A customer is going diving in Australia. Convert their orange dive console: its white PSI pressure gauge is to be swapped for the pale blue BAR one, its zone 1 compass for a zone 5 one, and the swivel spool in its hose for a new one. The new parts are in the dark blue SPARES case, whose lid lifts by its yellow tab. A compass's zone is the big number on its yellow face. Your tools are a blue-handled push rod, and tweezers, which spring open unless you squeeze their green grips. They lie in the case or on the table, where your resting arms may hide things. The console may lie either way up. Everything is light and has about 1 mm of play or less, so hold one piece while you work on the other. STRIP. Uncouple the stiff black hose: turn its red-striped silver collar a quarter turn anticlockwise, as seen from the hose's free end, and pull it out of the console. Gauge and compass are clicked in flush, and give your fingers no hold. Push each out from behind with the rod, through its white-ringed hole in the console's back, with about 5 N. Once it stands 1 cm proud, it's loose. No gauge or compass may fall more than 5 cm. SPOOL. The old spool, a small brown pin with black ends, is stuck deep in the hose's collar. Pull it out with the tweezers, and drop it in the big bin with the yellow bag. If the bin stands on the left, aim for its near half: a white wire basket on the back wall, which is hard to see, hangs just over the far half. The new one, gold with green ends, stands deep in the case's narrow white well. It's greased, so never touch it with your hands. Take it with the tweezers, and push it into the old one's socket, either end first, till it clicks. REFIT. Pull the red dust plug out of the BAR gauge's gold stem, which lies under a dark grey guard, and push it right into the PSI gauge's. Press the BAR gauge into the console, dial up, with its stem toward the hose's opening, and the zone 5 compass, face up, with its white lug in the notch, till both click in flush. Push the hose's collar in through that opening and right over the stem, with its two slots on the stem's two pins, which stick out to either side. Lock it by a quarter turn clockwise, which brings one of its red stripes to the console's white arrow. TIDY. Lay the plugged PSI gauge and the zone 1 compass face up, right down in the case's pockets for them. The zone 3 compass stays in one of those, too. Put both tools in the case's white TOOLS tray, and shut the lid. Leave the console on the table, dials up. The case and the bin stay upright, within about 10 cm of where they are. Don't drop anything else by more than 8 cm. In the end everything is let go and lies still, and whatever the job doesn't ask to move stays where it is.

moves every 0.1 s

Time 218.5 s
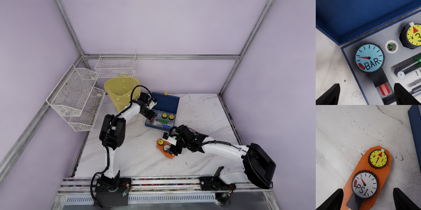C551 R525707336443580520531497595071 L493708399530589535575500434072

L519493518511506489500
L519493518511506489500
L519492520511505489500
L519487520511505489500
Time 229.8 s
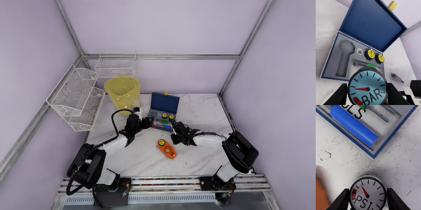C551 R540720358481587545590498543062 L494690375552544573577438482051

R500499500500500500520
R498498500
R498498499
R498498499
R498498500 L515503500
R498498500 L530504501
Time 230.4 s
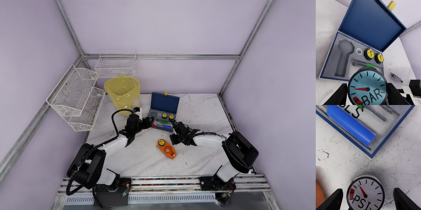C551 R540720358481587545591498542072 L496689375553544572576438481051

R498498500 L530505502
R497483500504500503500 L530511504
R497468501507499506500 L528512507500495502490
R497463502509500507500 L523509509501494501490
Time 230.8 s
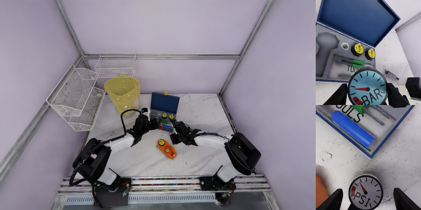C551 R540716359479585548591499542072 L508691374556546569576438479051

R497464501510501510500 L529507508502495500490
R498472498509503512500 L531507509502494500490
R499483497507503510500 L525507510501494500490
R494483499508506515500 L513506509501495500490
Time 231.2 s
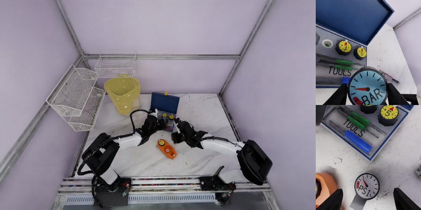C551 R541708358473579554591504541072 L520692374556545569576438478051

R489483501510507520500 L500505508501494501490
R488482500512509524500 L495505509501494501490
R486478501514510527500 L495506508501495501490
R484473504515511529488 L496507507501496501490
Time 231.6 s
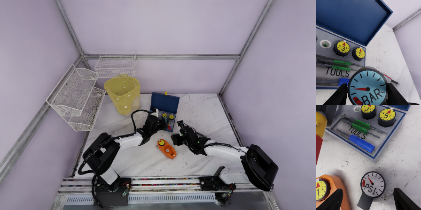C551 R540708355464570562592516535070 L520691374555545570576438479051

R483470506516511531488 L496507506501496501490
R484467506516512532482 L497507505501497501490
R485466506517512532489 L497505504
R485463506517512532490 L498503502
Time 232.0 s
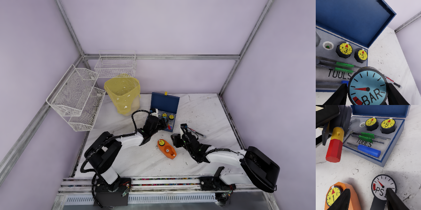C551 R537705353456554572590534529049 L520693376553544572577439481051

R486462506517513533495 L499502500
R488465506516512532500 L499502500
R491468505515512529500 L499503499
R494468505513511527500 L499504499
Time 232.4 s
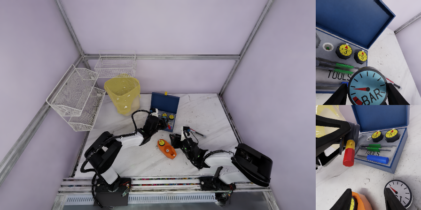C551 R534702353454536581583549525046 L520692376553544573577439481051

R494466504513510526500 L499504499
R495467503513510526500 L499504499
R496471501512509525500 L499503499
R499474501510507520500 L499503499
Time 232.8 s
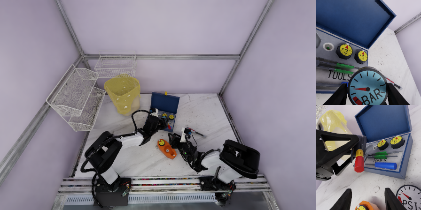C551 R531699353455522586576560524046 L519693376553544573577439481051

R501475502508505516500 L499502498
R502477502506504512500 L500502498
R501484501504502508500
R501489500503501506500
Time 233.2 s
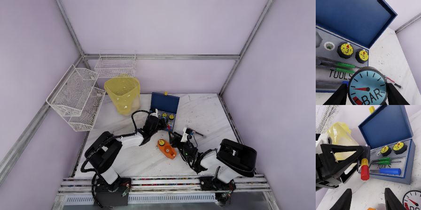C551 R532695354456515589572565524046 L519693376553544573577439481051

R500491499502501505500
R500493499502501504500
R500496499
hold
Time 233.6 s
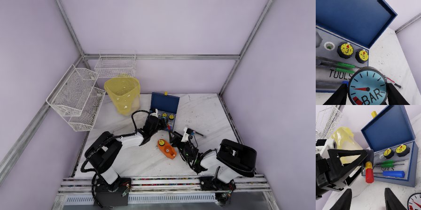C551 R532692354457511589569568525046 L519693376553544573577439481051

hold
hold
R500502500
R500502500
R500502500
R500502500
R500502500
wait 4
R496503506
R493504513
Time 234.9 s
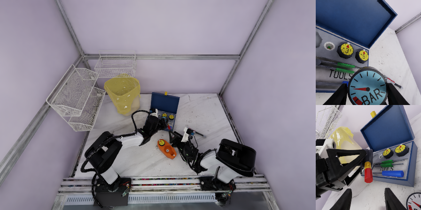C551 R532694354457513589570567524046 L519693376553544573577439481051

R492502512
R489494515503499502500
R488489515504498503500
R488490516504499503500
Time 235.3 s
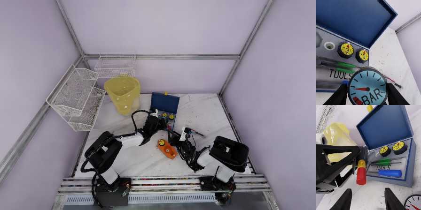C551 R530698357458515589572566523046 L519693376552545573577439481051

R490488512504499503500
R490487510504499504488
R492488510504499503488
R492489512504499503494
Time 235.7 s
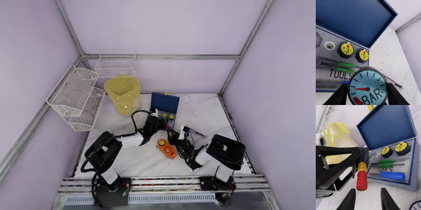C551 R529698359457515589572566524034 L519693376552545572577439481051

R491489513504499503500
R491489513504499503500
R492488510504499503500
R494487507504499503500
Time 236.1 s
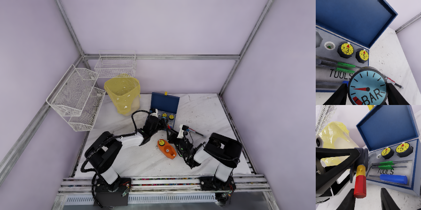C551 R528698362457514589571566524034 L519693376552545572577439481051

R495487505504499503500
R495487505504500503500
R495487505504500503500
R496488505503500503500
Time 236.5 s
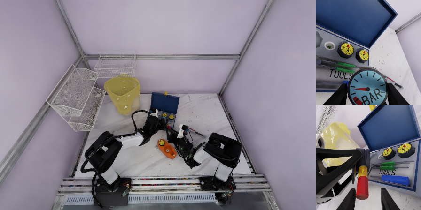C551 R527697362456513589571566525034 L519693376552545572577439481051

R496489504503500502500
R498493503
R499496502
R500498501
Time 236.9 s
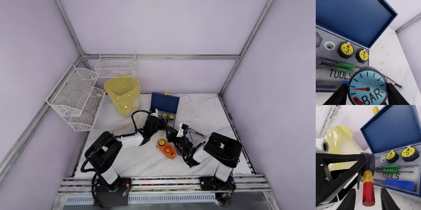C551 R526695363456510589570566527034 L519693376552545572577439481051

hold
hold
hold
R500500500500500500466
R500500500500500500466
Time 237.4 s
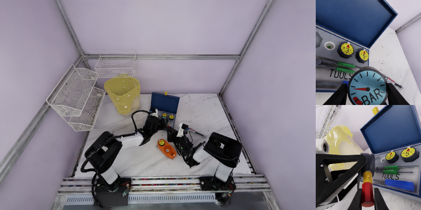C551 R526695363456511589570566526015 L519693376552545573578440481051

R500500500500500500486
R499499499500499501487
R498499499500499501487
R499499499500499501487
R498499499
hold
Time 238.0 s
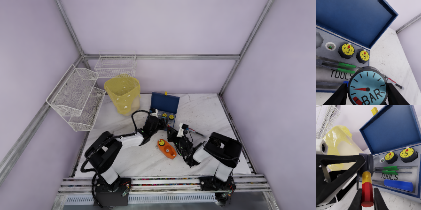C551 R527696363457511590570566526014 L519693376552545573578440482051

hold
hold
R501499495
R503499491
R505499488
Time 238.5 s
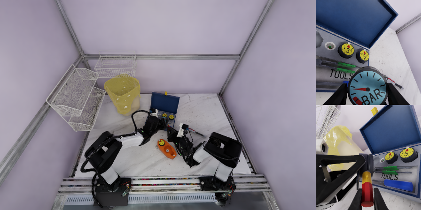C551 R527696363457510589570566526014 L519693376553545572577439481051

R507499484
R510499476
R513499470 L498499502
R527497478497501499490 L498499502
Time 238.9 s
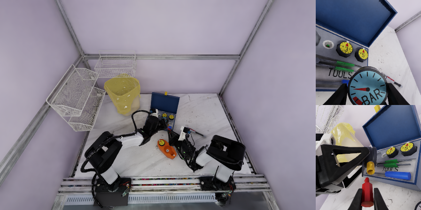C551 R528695355453510587569567529014 L520694375554545571577439481051

R540495491494503497490 L498499502
R550496500491504495490 L498499502
R540507501490503493490 L498499502
R537521498486500489490 L499499502
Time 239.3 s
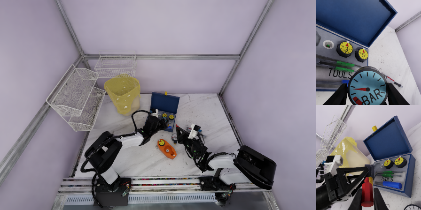C551 R541684356456507589566570527014 L519694375553545572577439481051

R539531496483499486490 L499499501
R546528495482499486490
R536528494484499488490
R533534492481497487490 L501501491498498504490
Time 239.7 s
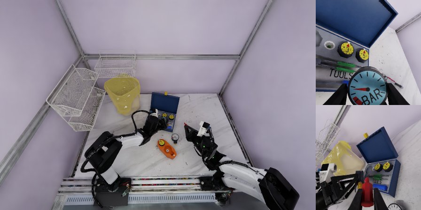C551 R553682357458514590569570521014 L519694376552545572578440482051

R535536493480496486490 L501502481495496507490
R542529494480496487490 L501504472493494510490
R530517494485496490490 L500503476493495509490
R510516492487494492490 L497506473491492512490
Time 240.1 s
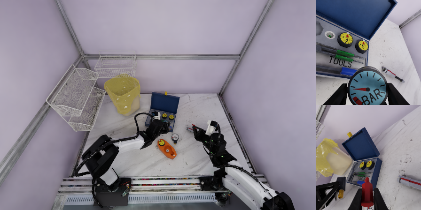C551 R567685358461527588574566512014 L521693368548551572582445485051

R497518490490493494490 L496509467489489516490
R498517492492496495490 L494508472490489514490
R501511496495499496490 L493509466489489516490
R502508498496500497490 L488512464488487518490
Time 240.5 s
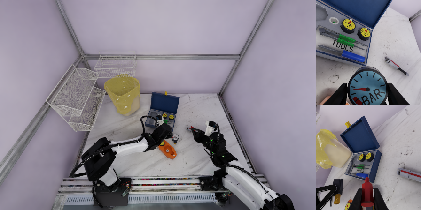C551 R565688356457534584575565512014 L524694358537561570588453494051

R502506499497501497490 L486512472490488517490
R502503499 L487513466489488518490
L484518463488487521490
R502500501 L482519470489488520490
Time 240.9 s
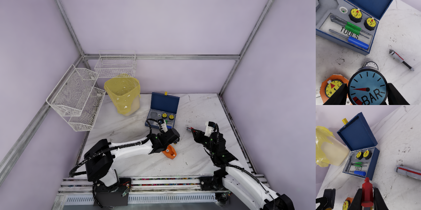C551 R565689355457537583576564511014 L526692348526570567592462504051

R502500501 L482524465488488523490
R501499501 L478527464488487525490
R501498501 L478524472490488522490
L477528476492490521490
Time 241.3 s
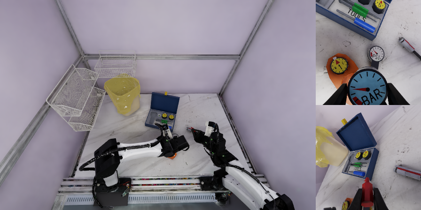C551 R566689356458537583576564510014 L528695338513578561596474513051

L475530483493490521490
L477529488494491520490
L479527492495493518490
L480523493497496516490
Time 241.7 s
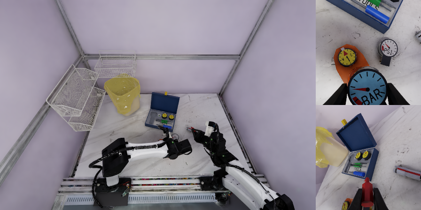C551 R566689356458537583576564510014 L526702335502582557596483521051

L481520496498497514490
L482519497498497513490
L483519497498498513490
L483520497498498513490
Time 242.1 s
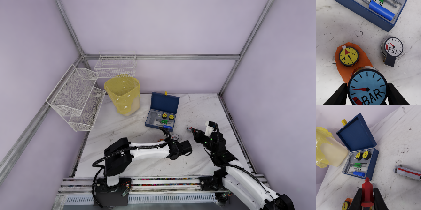C551 R566689356458537583576564510014 L525704335499583556596486522051

L483520497498498513490
L484519497498498513490
L484516497498498512490
L484513497499498511490
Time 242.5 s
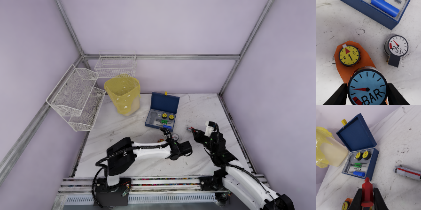C551 R566689356458537583576564510014 L525707335497583555597488523051

L484510497499499511490
L484509497499499511490
L484509497499499511490
L484509497499499511490
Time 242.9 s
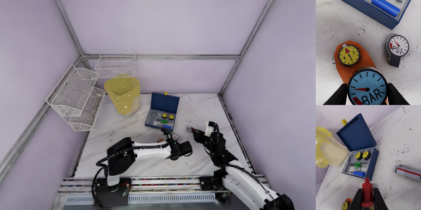C551 R566689356458537583576564510014 L525708335496583555597489524051

L485508498499499510490
L486505498499499508490
L490501498500499506490
L493500499500500504490
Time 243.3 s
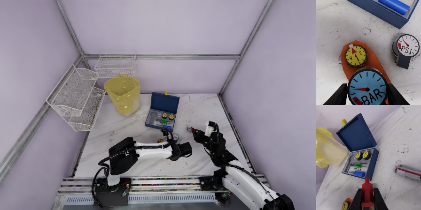C551 R566689356458537583576564510014 L522709334490583555597495524051

L496500499
L498501500
hold
hold
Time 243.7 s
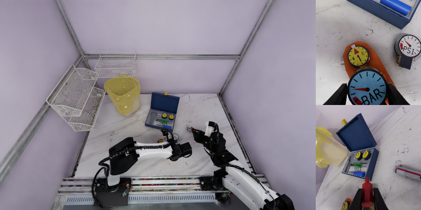C551 R566689356458537583576564510014 L522709334489583555597497524051

hold
L502503499499500500490
L505505498498500500490
L506505498
L508505497497500500490
L508505496496500500490
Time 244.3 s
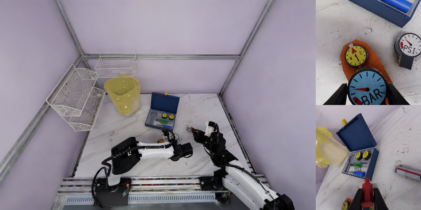C551 R566689356458537583576564510014 L523711335488583554597498524051

L508505496496500500490
L505504495496500499490
L502503494496499499490
L502502494496499499490
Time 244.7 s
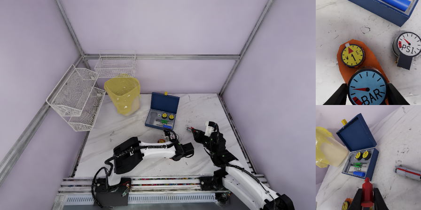C551 R566689356458537583576564510014 L524711335487583554597500524051

L502502494496500499490
L503502495496500498490
L502503495496500499490
L501502496
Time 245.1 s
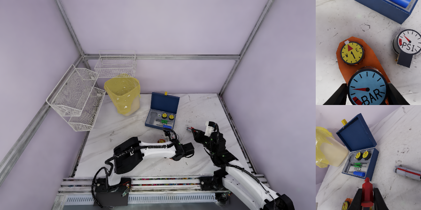C551 R566689356458537583576564510014 L524712334487584552597499525051

L501501498
hold
hold
hold
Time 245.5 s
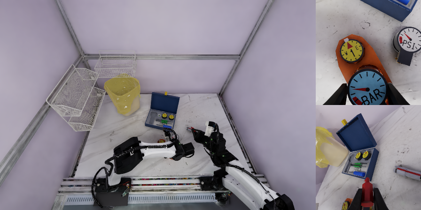C551 R566689356458537583576564510014 L525712333488585551597499525051

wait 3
L499501500
L500504500
L500507500
L500508500500499501490
L500510500
L500510500500499501490
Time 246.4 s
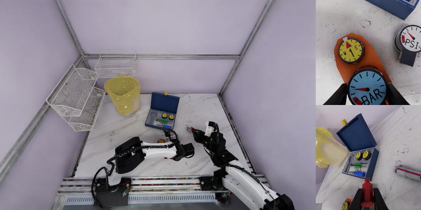C551 R566689356458537583576564510014 L525714333486585550597501525051

L500509500
L500506500
L500504500
L500503500
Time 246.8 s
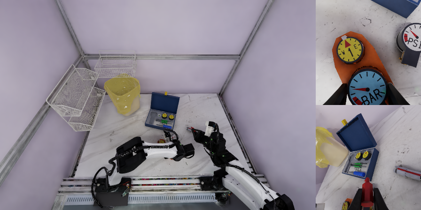C551 R566689356458537583576564510014 L525715333485585550597501526051

L500502500
L500502500
L500502500
L499502500
L499502500
L499502500
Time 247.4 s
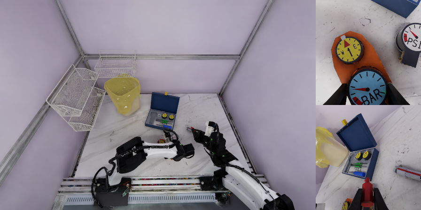C551 R566689356458537583576564510014 L525715333486585550597501526051

hold
hold
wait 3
L499502500
L499503500
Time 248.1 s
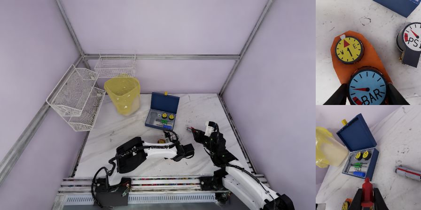C551 R566689356458537583576564510014 L525716333486585550597501526051

L499503500500500501517
L500502500500500501517
L500502500500500501515
hold
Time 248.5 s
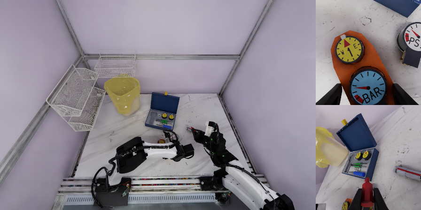C551 R566689356458537583576564510014 L525716333486585550597501526066

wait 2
L500492500
L501483500
L501483499
L500486499
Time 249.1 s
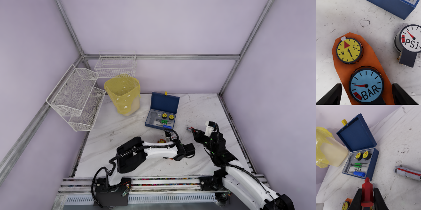C551 R566689356458537583576564510014 L525714333485585550597502526066

L498491499
L498492499
L499492500
L500492500
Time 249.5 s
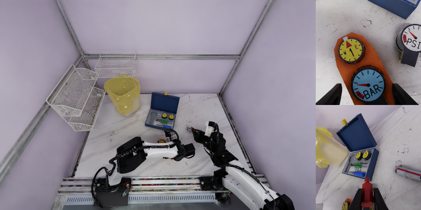C551 R566689356458537583576564510014 L525714333484585550597503526066

L501492500
L501493500
L501494500
L501495500
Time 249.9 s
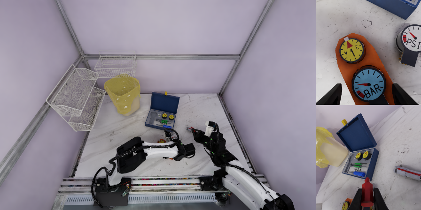C551 R566689356458537583576564510014 L524713333484585550597503526066

L501495500
L501495500
L501497500
hold
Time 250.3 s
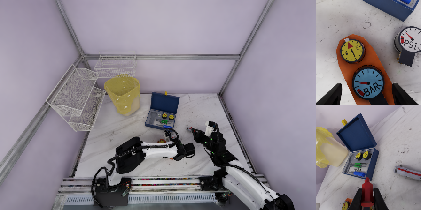C551 R566689356458537583576564510014 L525712333485585550597502526066

hold
hold
L501501500500500500460
L500501500500500500460
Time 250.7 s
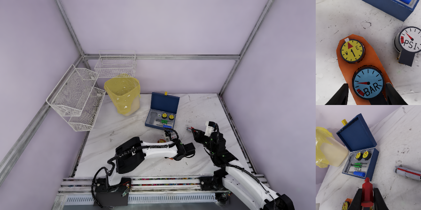C551 R566689356458537583576564510014 L525712333485585550597502526037

L501500500500500500477
hold
hold
hold
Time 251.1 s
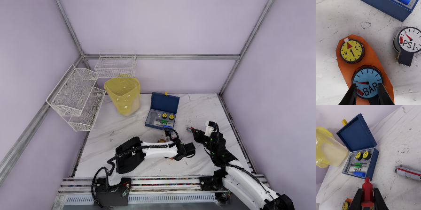C551 R566689356458537583576564510014 L525712333485585550597501526025

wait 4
L499506500
L499510500
L499513500
L499516500
L498518499
L497519499
